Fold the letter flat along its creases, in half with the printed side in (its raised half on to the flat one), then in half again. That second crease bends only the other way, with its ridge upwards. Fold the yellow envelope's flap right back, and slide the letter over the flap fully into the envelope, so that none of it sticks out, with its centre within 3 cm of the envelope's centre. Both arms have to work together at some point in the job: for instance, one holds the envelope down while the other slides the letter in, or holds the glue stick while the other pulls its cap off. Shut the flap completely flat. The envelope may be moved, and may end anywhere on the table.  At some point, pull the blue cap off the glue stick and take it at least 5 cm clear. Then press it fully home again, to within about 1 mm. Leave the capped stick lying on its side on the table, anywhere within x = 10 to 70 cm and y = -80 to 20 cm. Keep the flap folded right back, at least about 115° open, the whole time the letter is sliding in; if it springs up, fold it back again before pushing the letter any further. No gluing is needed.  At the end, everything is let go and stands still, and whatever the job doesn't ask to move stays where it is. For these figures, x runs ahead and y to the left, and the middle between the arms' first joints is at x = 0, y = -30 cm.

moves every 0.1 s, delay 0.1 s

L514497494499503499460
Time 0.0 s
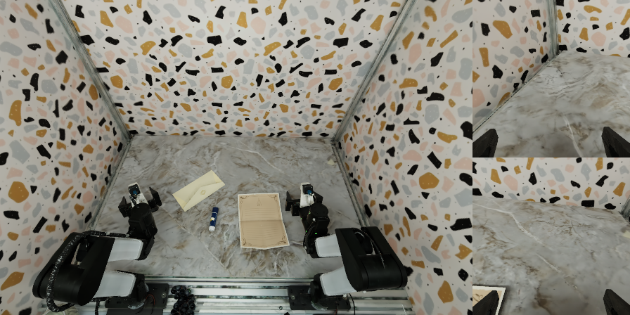C552 R568696359496529596599490507094 L406687354448517584585509551094

L527494488498507497460
L537491483498509496479
L523499485496505497500
L521513483491504499500
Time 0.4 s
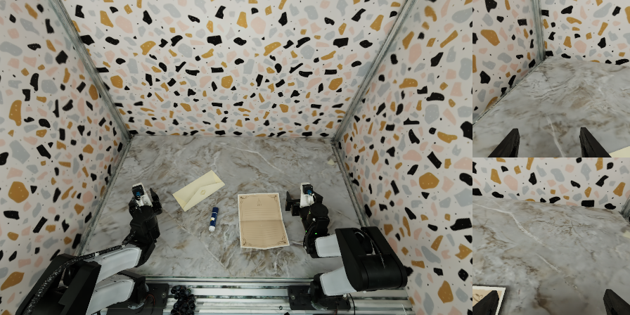C552 R568696359496529596599490507094 L416680351457515589590503543054

L525520481487504500500
L533515478488506499500
L534512478489507498500
L531511479489505499500
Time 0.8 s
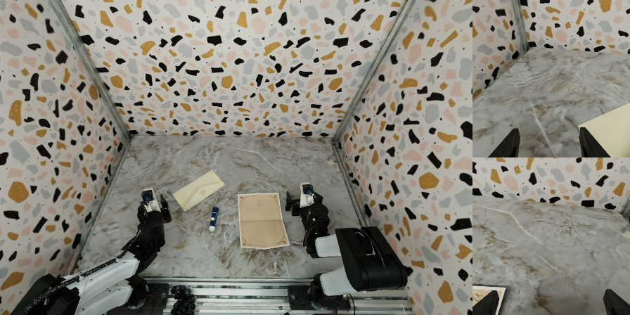C552 R568696359496529596599490507094 L427683346467523592594505533054

L531510480489505499500
L531512480489505500500
L529515481490504500500
L529517481490504501500
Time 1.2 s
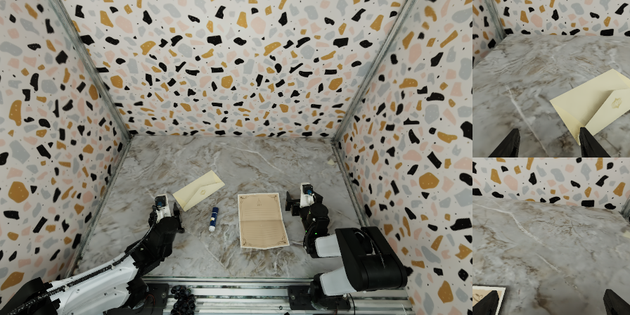C552 R568696359496529596599490507094 L440686340480533592598505520054

L517512487493500502500
L518510487494501501500
L521508486495502499500
L529506484495504498500
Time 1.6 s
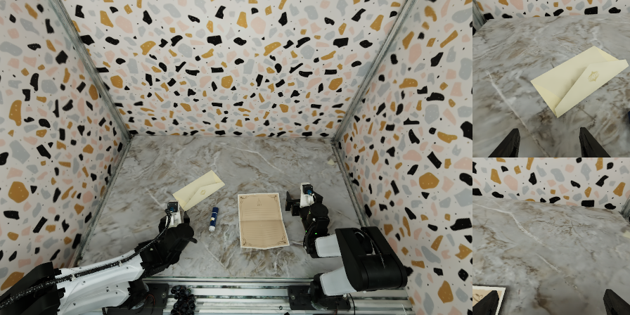C552 R568696359496529596599490507094 L450692335487542590599507511054

L533509483495505498500
L531510484495504498500
L528510485496503499500
L518506490497501499500
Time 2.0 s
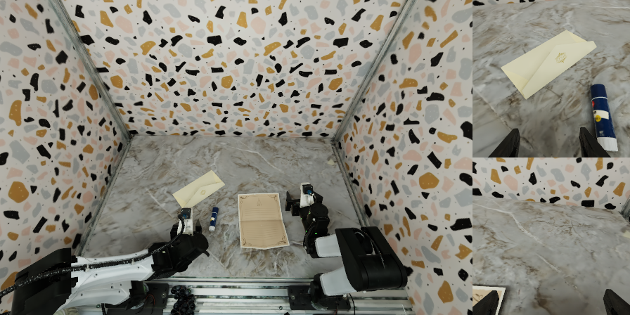C552 R568696359496529596599490507094 L463696329497548588600505501054

L515504493498501499500
L513503494498501499500
L515504493498502500500
L515504493498502500500
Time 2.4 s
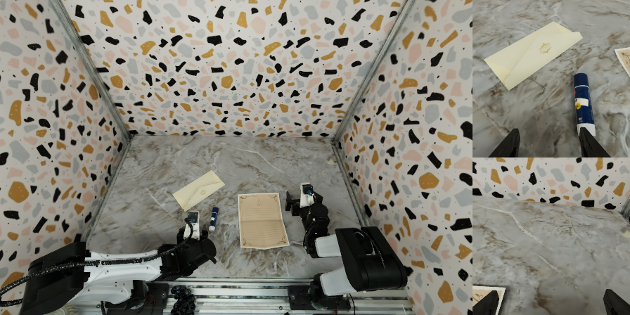C552 R568696359496529596599490507094 L468698326501551586600503497054

L512503494498502500500
L509503496
L508502496498502501500
L508502496
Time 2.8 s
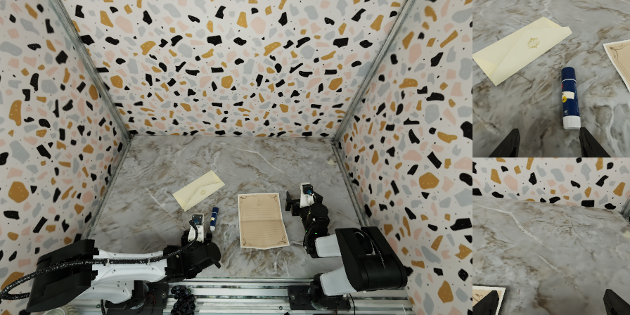C552 R568696359496529596599490507094 L472699324504552585600501494054

L508502496498502501500
L508502497
L505502498
L503501499
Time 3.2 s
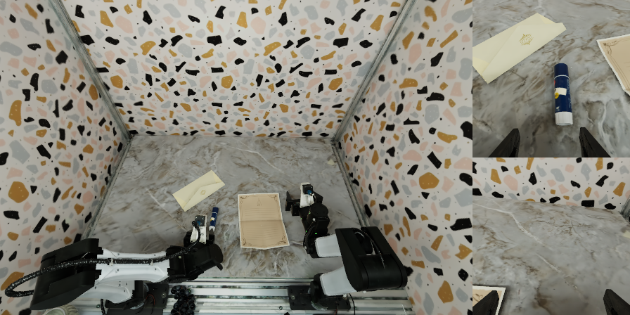C552 R568696359496529596599490507094 L475700323506554584600501492054

hold
hold
hold
L505506510
L509513520500501501500
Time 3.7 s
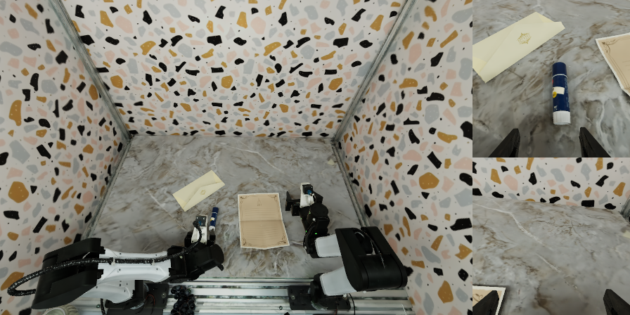C552 R568696359496529596599490507094 L476700323506554584600501492054

L513519528
L516517533
L517515530502503498500
L517512527502504497500
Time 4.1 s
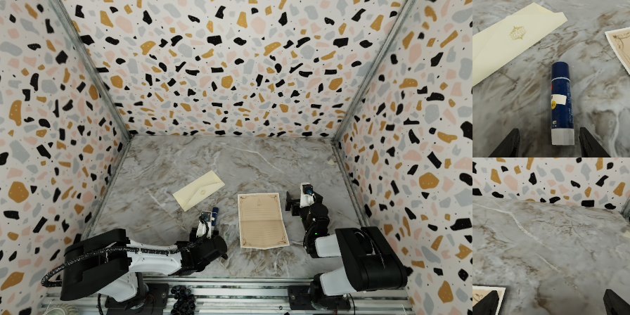C552 R568696359496529596599490507094 L477708330503556583600505493054

L515509524503503496500
L512509522503503496500
L510508518503502496500
L508507514503502497500
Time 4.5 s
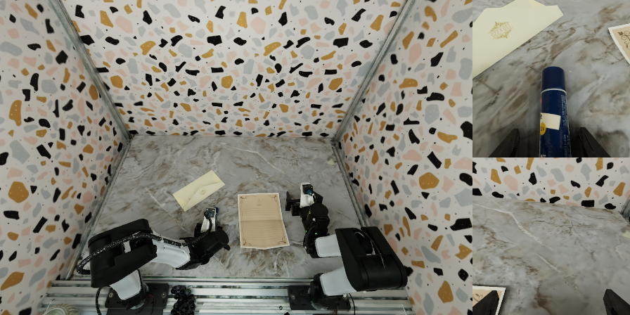C552 R568696359496529596599490507094 L480714336505556583600504492054

L506503509502501497494
L502503505501501499494
L500503503
L500503502
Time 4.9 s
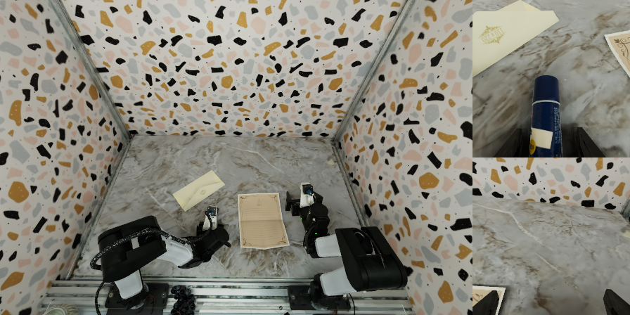C552 R568696359496529596599490507094 L482715338507554584600501491048

L499503502
L499503502
L498503501499501501493
L498503500499501501493
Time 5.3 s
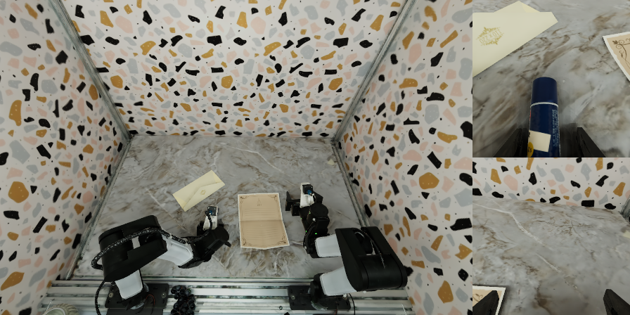C552 R568696359496529596599490507094 L482715339507554584600501491046

L498503500
L499503499
L499503498
L498502498
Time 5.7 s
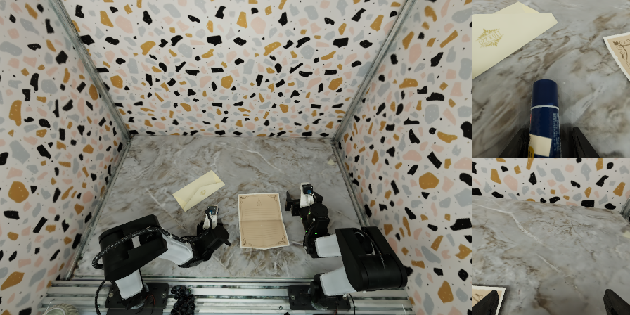C552 R568696359496529596599490507094 L482715339508553584600501490042

L498502498499500501494
L498502498499500501494
L499502498
L499502498
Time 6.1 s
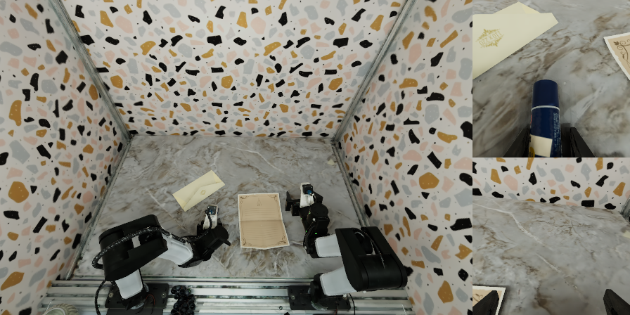C552 R568696359496529596599490507094 L482715339508553584600501490036

L499502498
L499502498
L499502498499500501463
L499502498499500501463
L499502498499500500476
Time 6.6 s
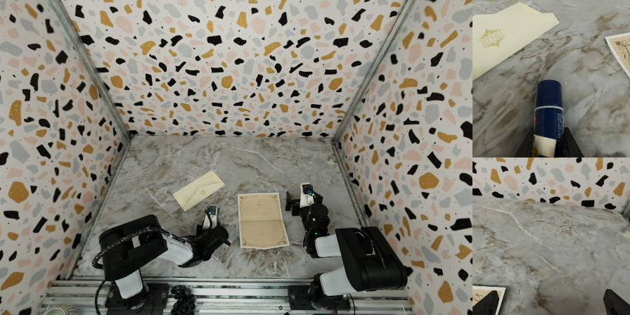C552 R568696359496529596599490507094 L482715339507553584600502491024

L500502498499500500476
L499502498499500500476
L499502499
L499502499
L499487499500501501490
L499472499500502501490
L500463500
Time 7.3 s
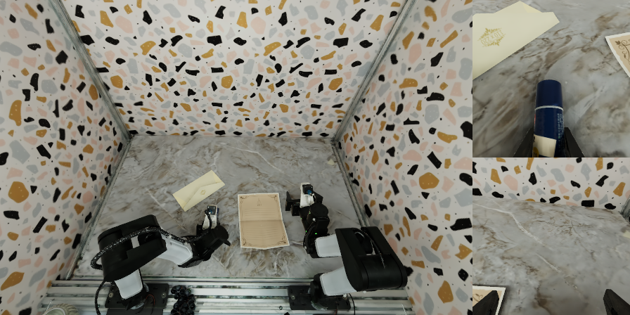C552 R568696359496529596599490507094 L481715339507555583599502490024

L505457504503510498490
L510456507506517496490
R489496493500492501472 L513460510507523495490
R479492485500485501472 L514464510508526495490
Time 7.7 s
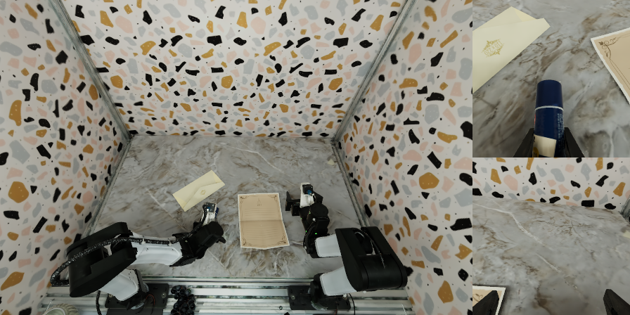C552 R568696359496529596599490507088 L481707337516559579598501479024

R470488478500478502485 L520464510510528493490
R466489475500475502500 L524461511511530491490
R464494474498473502500 L526458511513530489490
R463500472495473501500 L526456512514531488490
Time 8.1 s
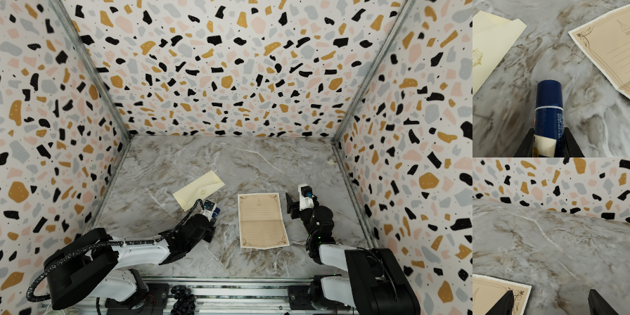C552 R560690354477524594596491526067 L481706336536562570589499455024

R462501471495472501500 L526456511515531488490
R462500470495472501500 L525455510515532488490
R462501470495472501500 L525454510516532488490
R462500470495472501500 L526452511517533487490
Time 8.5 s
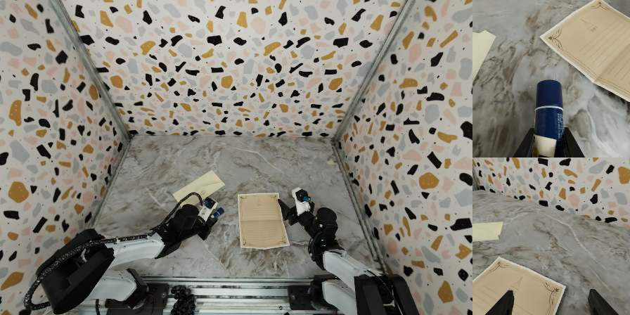C552 R550686347453524585586493550067 L484704335556561556574492434024

R462497472496472502500 L527450512518533487490
R462494474497471502500 L526452512518533487490
R460490476499471502500 L524457510517533489490
R459488476500471502500 L521460509516533489490
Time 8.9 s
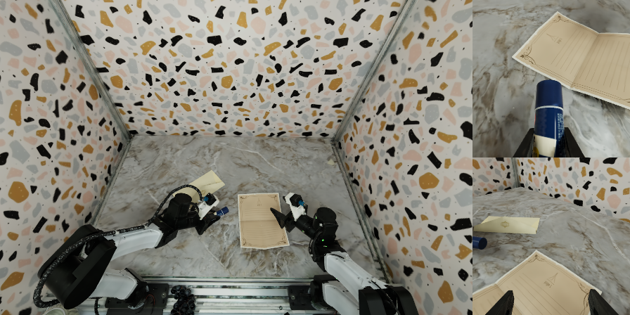C552 R541686340433525570571496570067 L487699335575555538552488416024

R458491478499471502500 L520461508516533490490
R459494481499471502500 L518463507516533490490
R459498486499472502500 L516466505515533490490
R458499490500472503500 L514469504515532490490
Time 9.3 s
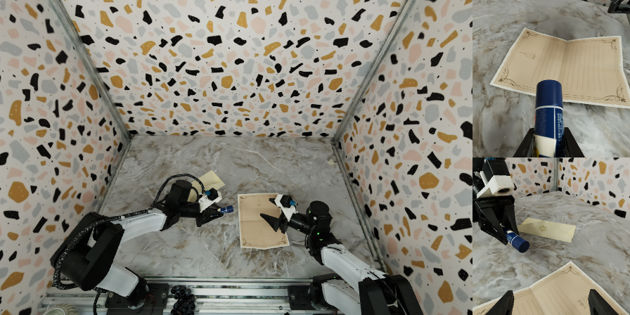C552 R529684335416525548549498587067 L491694336586548516525487404024

R457499495502473503500 L511471502514531490490
R460497499504475504500 L509474501513529490490
R469495500505480504500 L507477500512524491490
R474495499504487503500 L504481500510516492490
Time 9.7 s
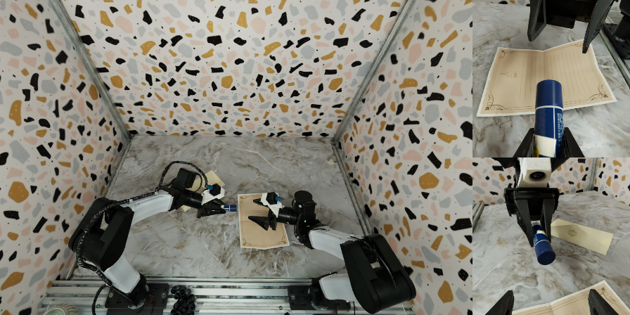C552 R517687335406524525526502596067 L494689336590543493497490401024

R478495498504492502500 L502484500509510494490
R479496499503495502500 L501485503509506494490
R486498502 L503484508510503494490
R489499505 L503484511510502494490
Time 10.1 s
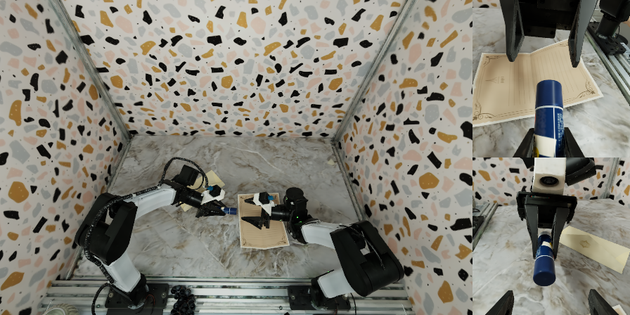C552 R510686334404521516517499599067 L494689333589542484488489401024

R490499506 L504484512510502494490
R488499505 L503485511510502494490
R488500505 L503489508508501495490
R488500506 L502495504504500497490
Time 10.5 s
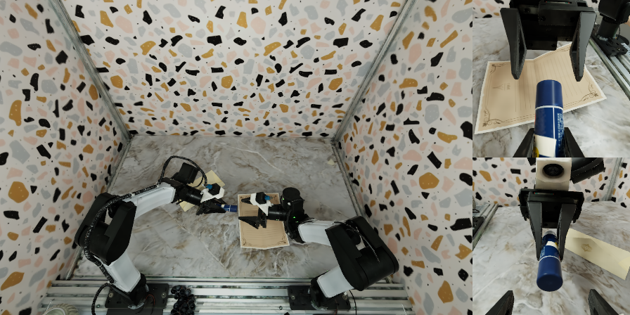C552 R507687334403521516516498599067 L494686335591540485486496401024

R489500506 L501498502
R491500506
R494500505
R496500505
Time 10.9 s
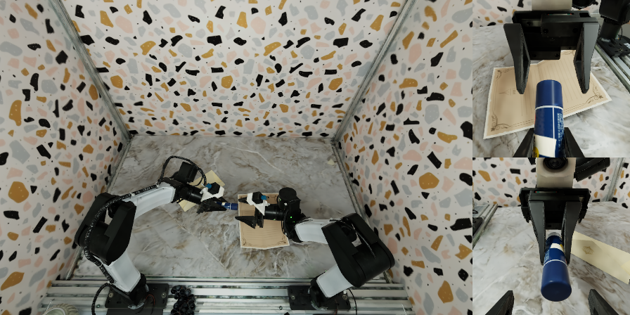C552 R505687335403521516516498599067 L495685336591538486485500401024

R497499504 L499501498
R497499503 L499501498
R498500502 L499501498
R499501501 L499501498
